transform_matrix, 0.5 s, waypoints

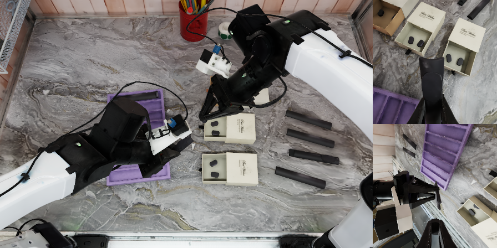R 272 -27 189, -27 65 -71, 29 -65 -71, 11. L 221 48 100, 23 -64 -73, -92 -39 5, 20. Camera 29 8 693, 40 1 -92, 0 -100 -1
right matrix: 0.918 0.286 -0.273 0.272 0.395 -0.646 0.653 -0.027 0.011 -0.708 -0.706 0.189; gripper: 0.011
left matrix: 0.320 -0.919 0.231 0.221 -0.660 -0.391 -0.641 0.048 0.679 0.052 -0.732 0.100; gripper: 0.020

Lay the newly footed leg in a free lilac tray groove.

right matrix: 0.917 0.292 -0.270 0.266 0.397 -0.645 0.653 -0.019 0.016 -0.707 -0.707 0.177; gripper: 0.000
left matrix: 0.298 -0.907 0.297 0.233 -0.615 -0.421 -0.667 0.043 0.730 0.016 -0.683 0.117; gripper: 0.000
